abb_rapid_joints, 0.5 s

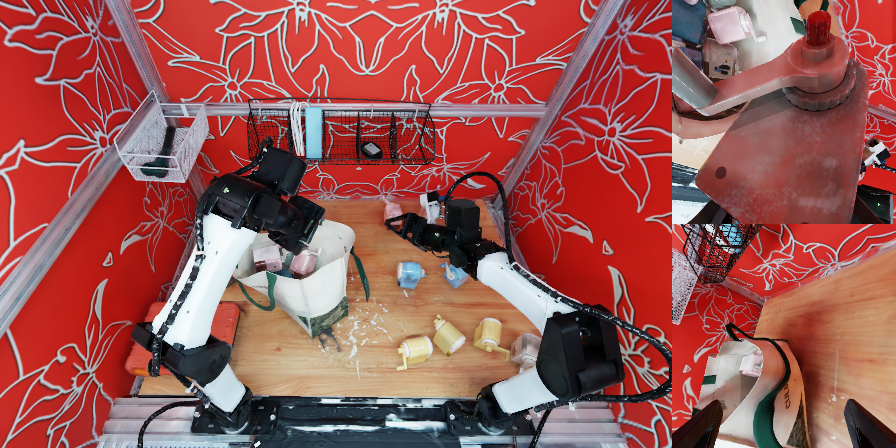R joints 15 88 63 -3 -33 39, 404 -100 241, 57 73 -38, 26 -60 -76, 87. L joints -27 94 125 -89 7 -81, 293 119 361, 41 -37 -83, 66 -51 55, 63. Camera -135 67 880, 65 0 -76, 0 -100 0
T_ROB_R: MoveAbsJ [14.8,87.5,63.2,-3.4,-33.4,38.9], vmax, fine, tool0;
T_ROB_R: g_MoveTo 87.2;
T_ROB_L: MoveAbsJ [-26.6,93.8,125.3,-88.6,7.3,-81.2], vmax, fine, tool0;
T_ROB_L: g_MoveTo 63.4;

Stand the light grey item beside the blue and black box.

T_ROB_R: MoveAbsJ [12.0,78.4,51.4,16.1,-52.1,54.5], vmax, fine, tool0;
T_ROB_R: g_MoveTo 88.2;
T_ROB_L: MoveAbsJ [-26.1,89.3,119.9,-80.3,25.1,-58.4], vmax, fine, tool0;
T_ROB_L: g_MoveTo 22.8;
